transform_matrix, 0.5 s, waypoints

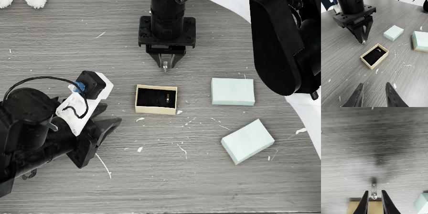R 346 -10 29, -11 -1 -99, -4 -100 1, 22. L 195 92 89, 59 -64 -49, -74 -67 0, 31. Camera -122 14 733, 46 -2 -89, 0 -100 2
right matrix: 0.993 -0.036 -0.108 0.346 -0.037 -0.999 -0.009 -0.010 -0.108 0.013 -0.994 0.029; gripper: 0.022
left matrix: 0.328 -0.739 0.589 0.195 -0.363 -0.674 -0.643 0.092 0.872 -0.003 -0.490 0.089; gripper: 0.031

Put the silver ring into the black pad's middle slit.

right gripper: 0.009
left matrix: 0.329 -0.739 0.588 0.195 -0.365 -0.674 -0.642 0.092 0.871 -0.003 -0.492 0.089; gripper: 0.032
